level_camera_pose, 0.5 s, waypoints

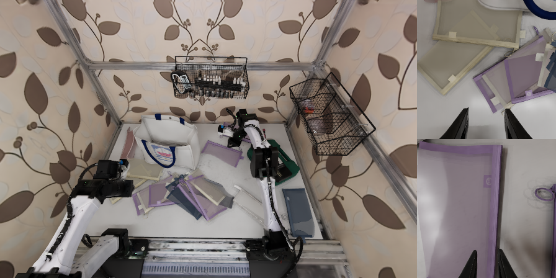R 117 846 646, -39 92 8, 37 7 93, 22. L -357 745 334, 0 91 41, 100 1 -3, 40. Camera 896, -1 78 63, 100 1 0
R529711411461592508537507593022 L411686333500591541600501497040

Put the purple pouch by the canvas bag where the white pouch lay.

R530714413460591510538506592023 L411686333501591541600501497040
